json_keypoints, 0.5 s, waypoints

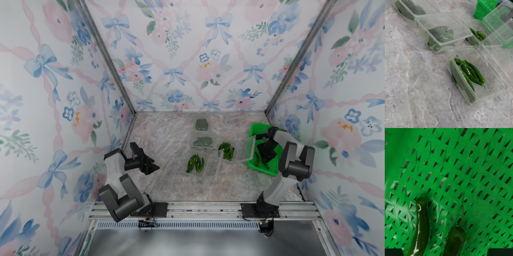R 276 -411 22, -2 1 -100, 18 -98 -1, 25. L 204 281 128, 45 -79 -41, -70 -60 39, 74. Camera -126 59 886, 62 1 -78, 1 -100 -1
{"right": {"points": [278.1, -411.9, 141.7, 271.9, -389.0, 21.9, 279.9, -432.8, 21.4]}, "left": {"points": [149.8, 376.4, 177.5, 170.7, 253.2, 145.9, 236.5, 309.6, 109.5]}}

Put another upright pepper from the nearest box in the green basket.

{"right": {"points": [192.9, -347.5, 269.7, 219.3, -320.8, 152.5, 228.4, -374.1, 154.9]}, "left": {"points": [150.0, 376.4, 177.5, 170.9, 253.2, 146.2, 236.8, 309.4, 109.8]}}
